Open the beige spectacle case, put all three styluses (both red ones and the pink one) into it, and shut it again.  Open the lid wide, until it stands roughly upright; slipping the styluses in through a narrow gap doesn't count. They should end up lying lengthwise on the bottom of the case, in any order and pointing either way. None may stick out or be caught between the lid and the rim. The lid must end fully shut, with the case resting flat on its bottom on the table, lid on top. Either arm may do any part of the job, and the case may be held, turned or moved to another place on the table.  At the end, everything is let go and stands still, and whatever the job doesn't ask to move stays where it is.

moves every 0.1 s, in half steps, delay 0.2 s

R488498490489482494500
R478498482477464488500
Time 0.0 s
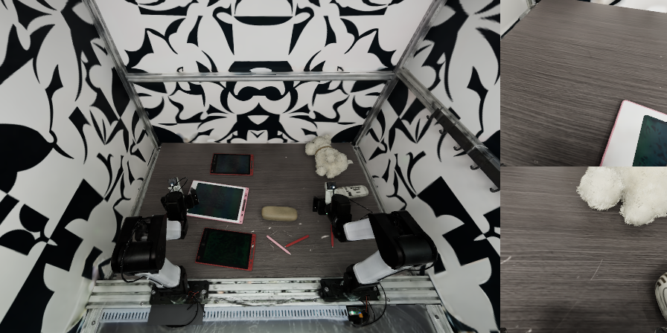C552 R587711379505552585599489501091 L423704381477543588596497526091

R448478464464436477500
R421460453455414469500
R382460435452386467500
R359476411446366466500
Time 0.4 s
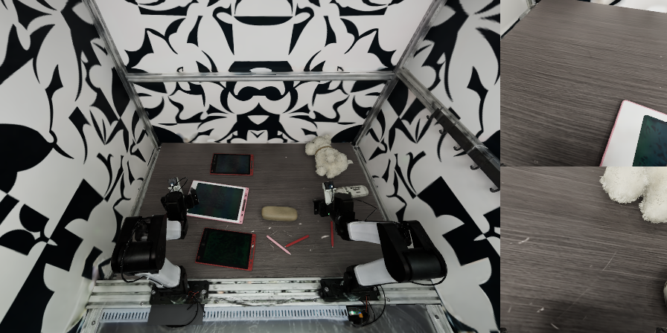C552 R581703377489562578593480529091 L423704381477543588596497526091

R346500387446354475500
R344502377448348484500
R357504385454360497500
R372498396459372509500
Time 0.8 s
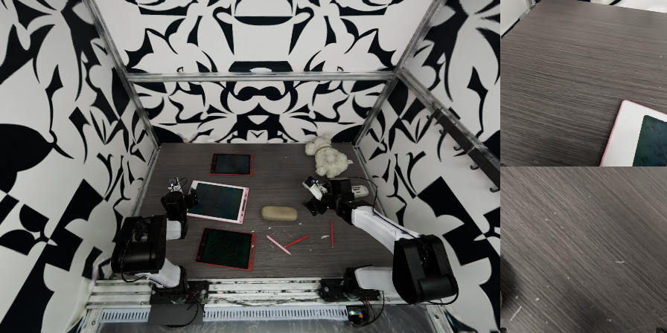C552 R561698370460577549557479579091 L423704381477543588596497526091

R405498418466410511500
R430496439471440508500
R460498457478470503500
R477500476484488499500
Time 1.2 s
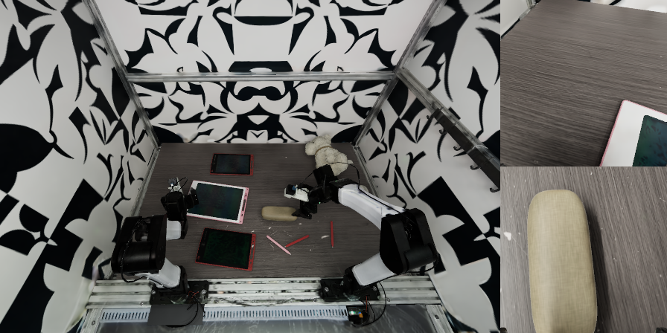C552 R544699361444582511510494599091 L423704381477543588596497526091

R488498484488496500500
R492496489490498502500
R494496491492498502500
R492494491492498502500
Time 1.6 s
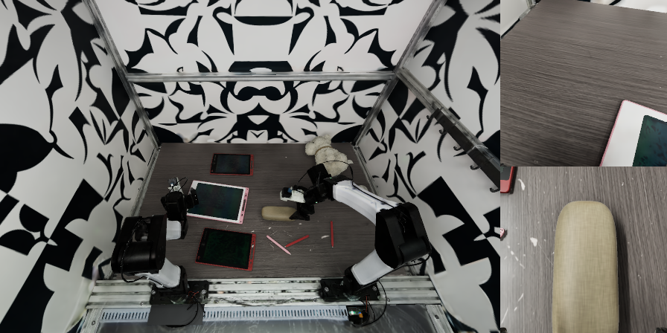C552 R542699359444583505505498600091 L423704381477543588596497526091

R492494493492498502500
R492494493492498502500
R492496493495498503500
R494498491495498503500
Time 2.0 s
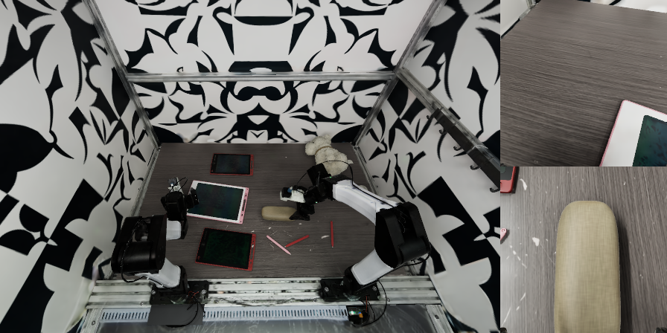C552 R542699359444583504505499600091 L423704381477543588596497526091

R496500493
R497500496
hold
hold
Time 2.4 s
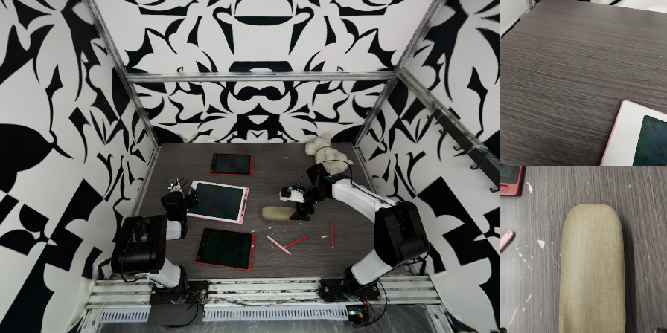C552 R542699357443582501505502600091 L423704381477543588596497526091

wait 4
R498512511502502500500
R496526519504502501500
R491550524506502501500
R486566523506504501500
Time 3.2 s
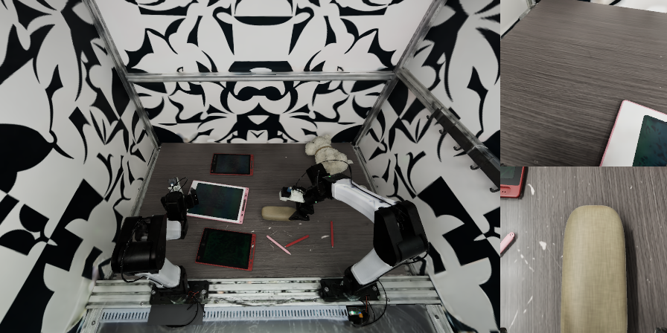C552 R541701359443582502504501600091 L423704381477543588596497526091

R488572511
R490568502500502500500
R496546503
R500530502502502498500
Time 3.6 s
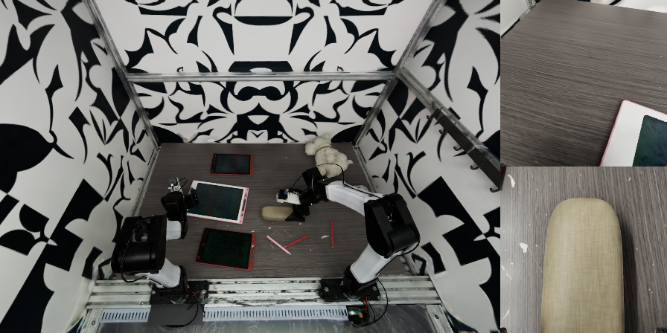C552 R539710360443582501504502600091 L423704381477543588596497526091

R502518498
R503516493
R505516493
R506516491
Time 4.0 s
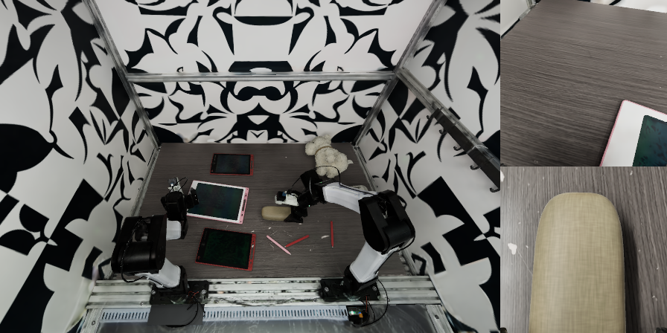C552 R538711361442582502504500600091 L423704381477543588596497526091

R506516491
R508516490
R507514492497502496464
R506508499500502498464
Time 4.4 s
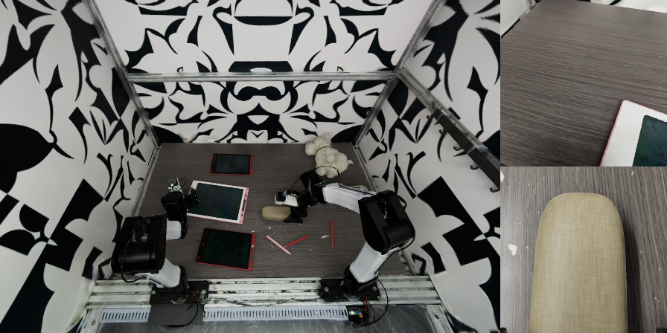C552 R538713360442582501504501600083 L423704381477543588596497526091

R503504504502502498482
R504504501502502498494
R504504501502500498494
R504504501502500498494
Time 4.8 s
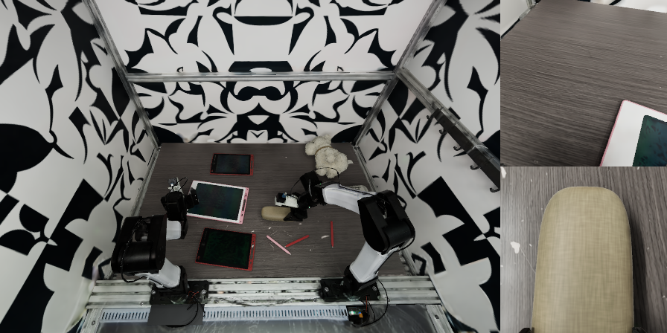C552 R539713360442582502505502600062 L423704381477543588596497526091

R504504501502500498504
R504504501
R504504501
R504504501
R504504501
R504504501
R504504501
R504504501
R504504501
R506494501497506496490 L508498498494508501500
R508482498495510495490 L515494495488518502500
R508460490495518495490 L544482485476542511500
R511440483495524495490 L572464481469564519500
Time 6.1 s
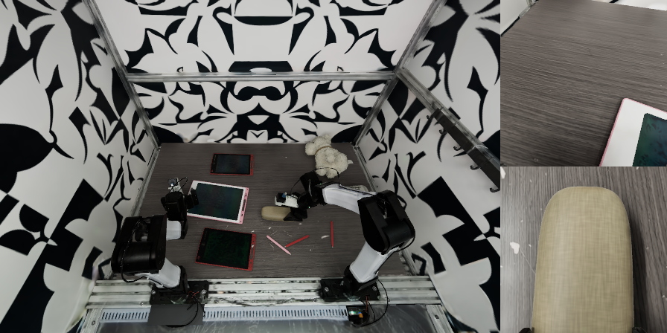C552 R539713360443582502507502600062 L425704380481546587598498522091

R509436474500522498490 L600462469461586527500
R501440467503516504490 L621478454453600530500
R496458470501508506490 L644498437453620530500
R493470477502502508490 L660504424456636524500
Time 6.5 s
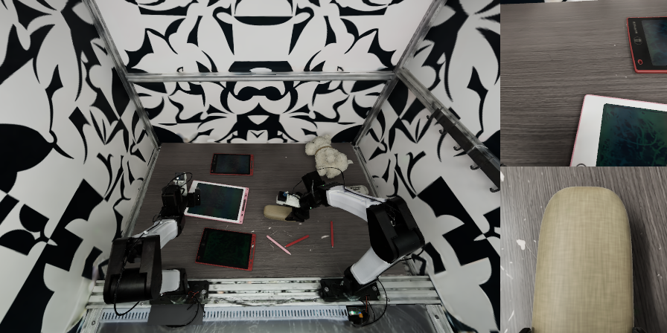C552 R541707356447584508517501599062 L438694379507556583598511484091

R492474489502500508490 L659500418466644515500
R491472494504498507490 L654490417473646506500
R488466500506498509490 L650488417482644492500
R486466503506498509490 L648480418489640478500
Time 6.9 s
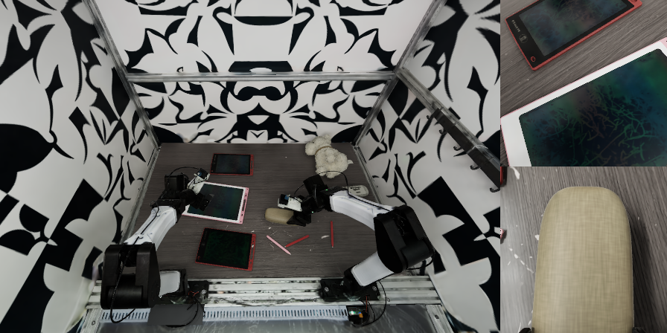C552 R542708353448585507518503598062 L460691373548569554565513425091

R486468503504498509490 L641474421496626460500
R488470502504498509490 L636468427500614449500
R488470502504498509490 L617470435500594443500
R488470500504498509490 L601470444498580443500
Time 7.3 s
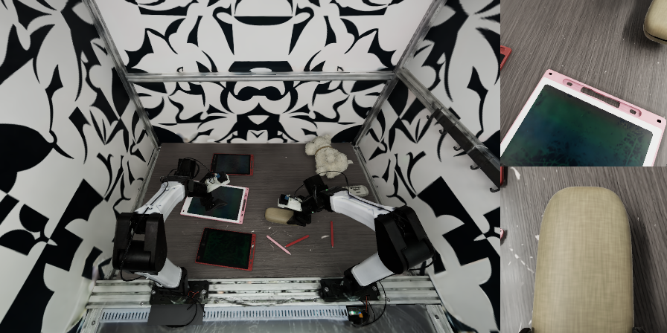C552 R542707353447585508518502598062 L480690367578561512511506401091

R488476500502498508490 L576486455490550463500
R490484500499498506490 L561502467482528483500
R492490502 L537500470482512493500
R493492504 L521494481485506495500
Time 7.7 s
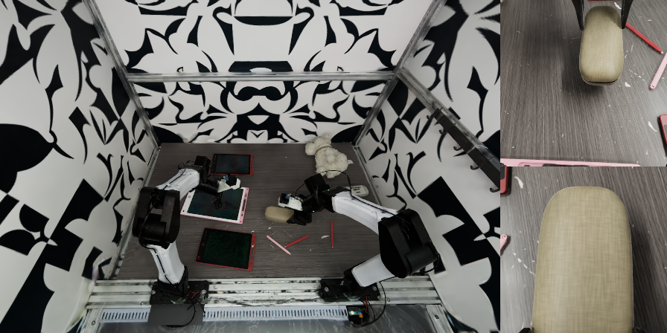C552 R541705353445583509518501598062 L491691364586550490486505401091

R495496505 L508492488487500495500
R498500502 L504490489487500495500
L502492489487500495500
L502492489487500495500
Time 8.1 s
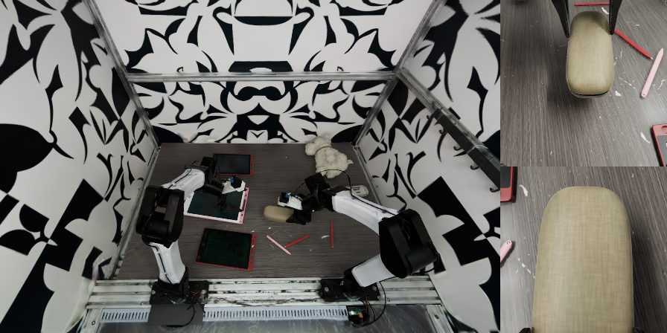C552 R540703353444582509517501599062 L494691362586550487483504402091

L502494491489500496500
L503496493491500498500
L501496496
hold
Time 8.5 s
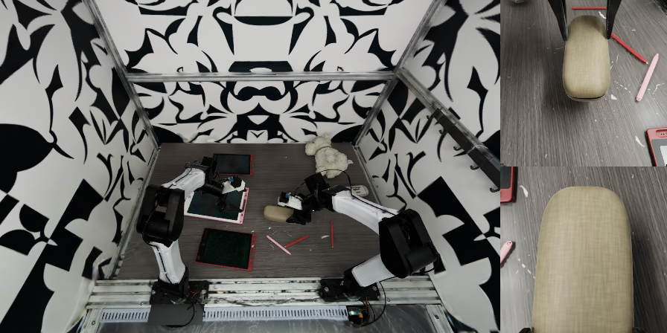C552 R540703353444582509517501599062 L494690361586549485483500401091

hold
hold
hold
hold
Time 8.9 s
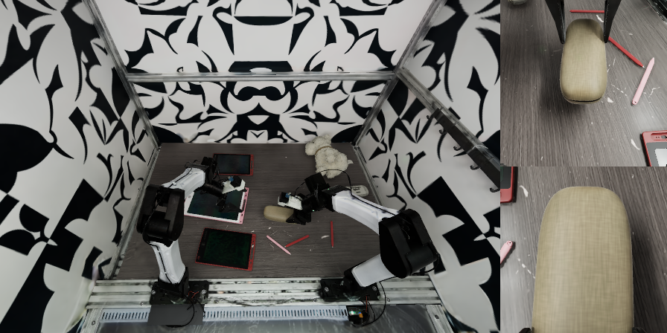C552 R540703353444582509517501599062 L494690361586548484483498401091

L515514505496496501495
L533526510492492500495
L565554509490492500495
L594580501488494500500
L604586499490492502500
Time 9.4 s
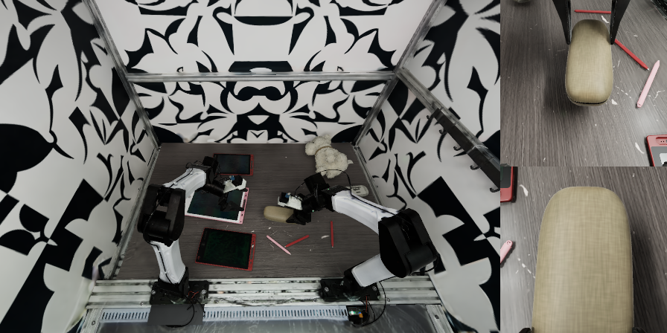C552 R540704353444583508517502599062 L500694362587547484486493401085

L603580503496490501500
L586562500508496500500
L576552492518504496500
L549532498518504498500
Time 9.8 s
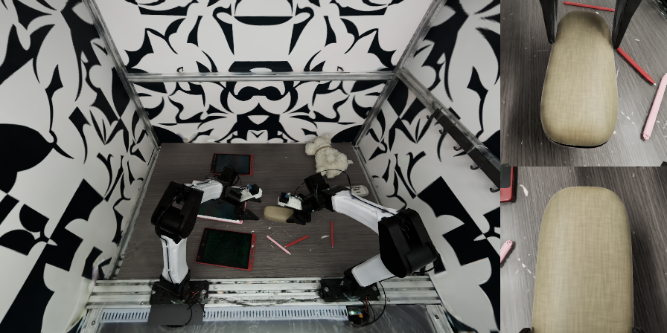C552 R540704353444583508517502599062 L514705357586547479484485402084

L524520505516500499500
L507510513512496500500
L499508515511494502500
L496512511509496502500
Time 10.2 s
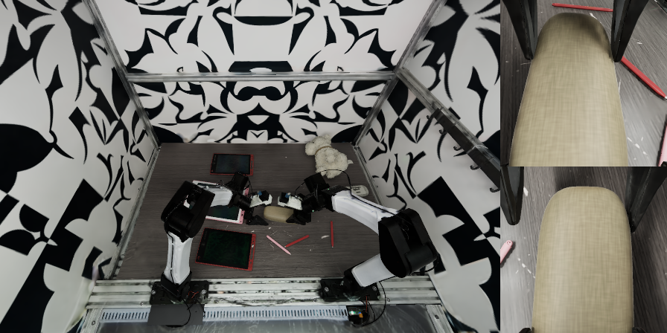C552 R540704353444583508517502599062 L521708355586545478480490403084

L495512507509496502500
L495510507507496503500
L497506505505498503500
L499500506
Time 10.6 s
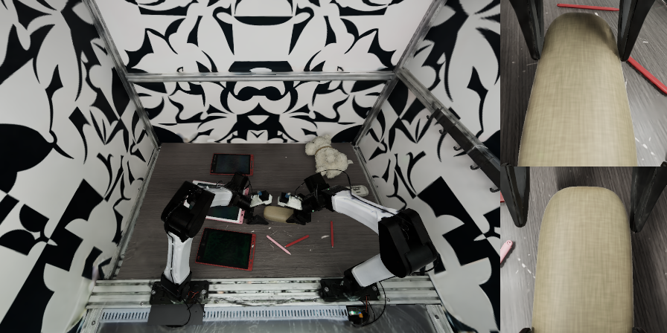C552 R540704353444583508517502599062 L521710356586547480482492402084

L499498504
L501496504
L500496502
L500496502
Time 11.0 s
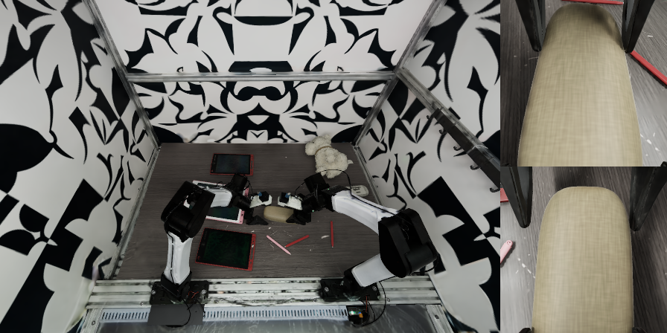C552 R540704353444583508517502599062 L521710356586548481482492402084

L500496502
L500496502
L500496502
L500496502
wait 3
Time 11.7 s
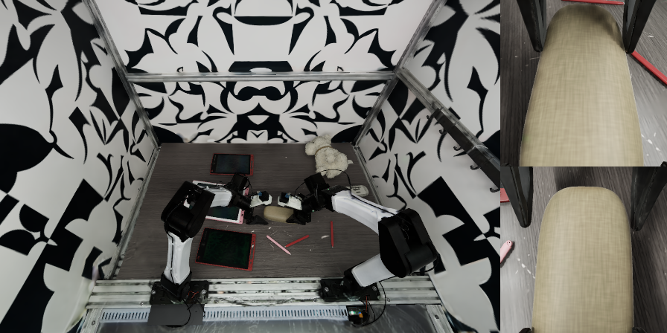C552 R540704353444583508517502599062 L521710356586548481482493402084

hold
L500498500500500498460
L502498500500500498460
L502498500500500498460
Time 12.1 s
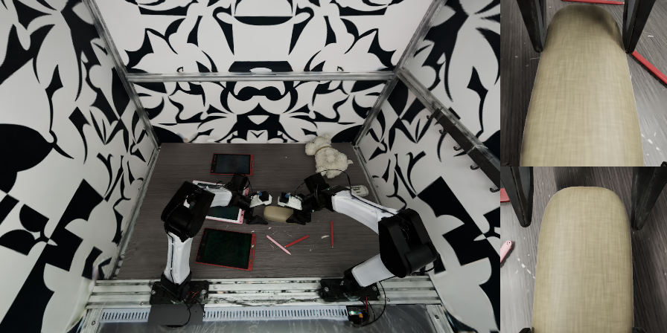C552 R540704353444583508517502599062 L521710356586548481482493402065

L502498498500500498460
L502498498500500498460
L502498498500500498460
R499492494492498502490 L504496507518498496490
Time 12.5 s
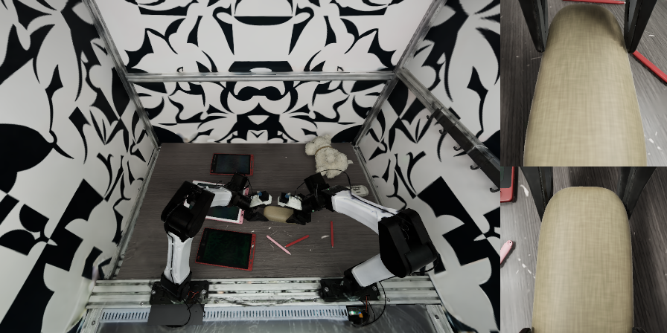C552 R540704353444582508517502599062 L521710356586548481482493402054

R498484488484498503490 L504494518536498495490
R497470484475498507490 L505488523558498492490
R494458481466498511490 L504480530582500491490
R495446477454502514490 L506474538608502490490
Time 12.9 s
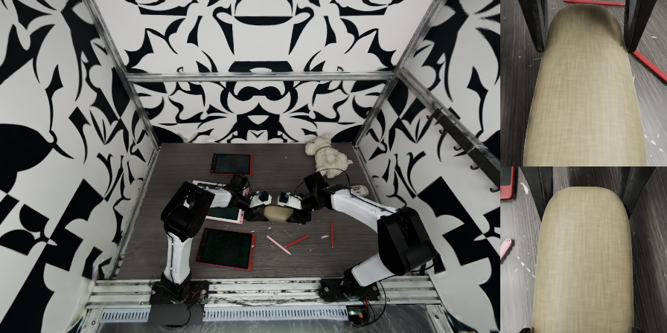C552 R540702354445583505514503599062 L521710357588546487485501401054

R497444474450500515490 L506468538610500489490
R500444471450500515490 L509462535608498488490
R502440471450500515490 L510458531610500487490
R502446471450502515490 L512460528610502487490
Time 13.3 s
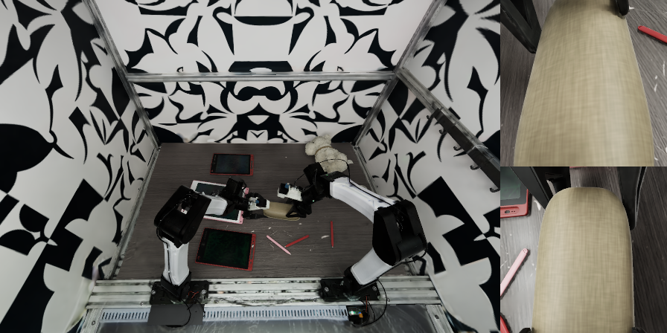C552 R539695356442582494515518597062 L520707361590543505487539409055

R501452475452502514490 L511462524607502486490
R502470479457500511490 L510474516591502487460
R505482483461500508490 L513486512577502488460
R507492484470500504490 L513496501551504491460
